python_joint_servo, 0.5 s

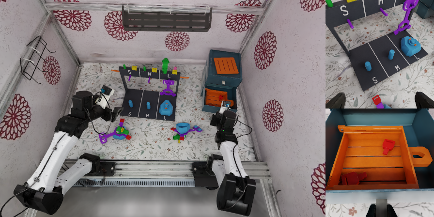R joints -11 49 17 -1 -1 0, 283 -360 120, 83 -15 -54, -18 -98 -1, 13. L joints -14 51 51 -39 17 12, 258 190 256, 67 -47 -58, -57 -82 0, 88. Camera -150 -33 972, 48 -1 -88, 0 -100 2
right.servo_j([-0.199, 0.863, 0.291, -0.013, -0.015, 0.008])
right.gripper.move(0.013)
left.servo_j([-0.248, 0.882, 0.892, -0.681, 0.294, 0.207])
left.gripper.move(0.088)

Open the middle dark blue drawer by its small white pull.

right.servo_j([-0.200, 0.841, 0.275, -0.008, -0.022, -0.001])
right.gripper.move(0.000)
left.gripper.move(0.087)
